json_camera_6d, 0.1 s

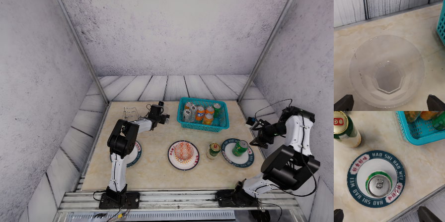R 466 135 754, -32 39 86, 49 -71 51, 88. L -39 35 1041, 27 -15 95, 94 25 -23, 88. Camera 875, -1 -67 -75
{"right": {"position": [0.466, 0.135, 0.754], "rotation": [-0.812, -0.583, -0.040, 0.485, -0.711, 0.509], "gripper": 0.088}, "left": {"position": [-0.039, 0.035, 1.041], "rotation": [0.200, -0.958, -0.207, 0.942, 0.246, -0.228], "gripper": 0.088}}

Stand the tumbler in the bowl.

{"right": {"position": [0.466, 0.135, 0.754], "rotation": [-0.812, -0.582, -0.040, 0.485, -0.711, 0.508], "gripper": 0.088}, "left": {"position": [-0.032, 0.018, 1.062], "rotation": [0.190, -0.955, -0.228, 0.943, 0.243, -0.230], "gripper": 0.088}}
